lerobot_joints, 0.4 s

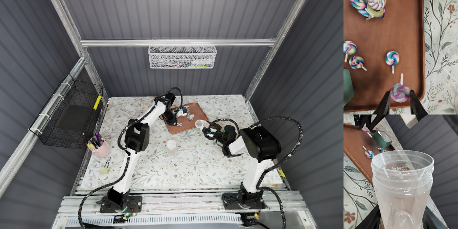R joints 8 112 30 67 -26 -54, 420 -171 80, 80 56 -21, 51 -46 72, 54. L joints -26 141 129 -65 19 45, 456 26 64, 6 -36 -93, -96 -29 5, 25. Camera -123 55 876, 63 -1 -78, -2 -100 0
{"right_j1.pos": 7.9, "right_j2.pos": 112.0, "right_j3.pos": 30.4, "right_j4.pos": 67.4, "right_j5.pos": -26.4, "right_j6.pos": -54.2, "right_grip.pos": 59, "left_j1.pos": -25.7, "left_j2.pos": 141.4, "left_j3.pos": 128.9, "left_j4.pos": -64.6, "left_j5.pos": 18.8, "left_j6.pos": 44.6, "left_grip.pos": 28}

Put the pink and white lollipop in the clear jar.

{"right_j1.pos": 7.9, "right_j2.pos": 112.0, "right_j3.pos": 30.4, "right_j4.pos": 67.4, "right_j5.pos": -26.4, "right_j6.pos": -54.2, "right_grip.pos": 44, "left_j1.pos": -39.6, "left_j2.pos": 124.0, "left_j3.pos": 114.6, "left_j4.pos": -51.1, "left_j5.pos": 6.0, "left_j6.pos": 8.0, "left_grip.pos": 21}
